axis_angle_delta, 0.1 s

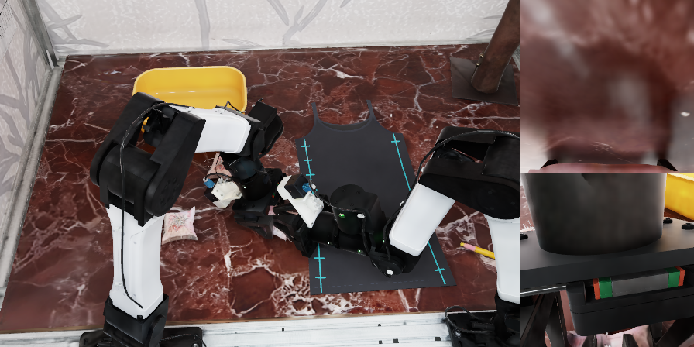R 233 67 34, 51 78 -35, 84 -55 0, 19. L 240 74 15, -15 -34 -93, 92 -40 -1, 63. Camera -315 130 883, 61 -3 -79, -5 -100 0

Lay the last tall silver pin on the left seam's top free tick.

right rotation: 0.10 -0.51 -0.85 0.1; gripper: 1.6
left position: 0.0 0.0 0.0; rotation: -0.83 0.55 -0.08 0.1; gripper: 4.2
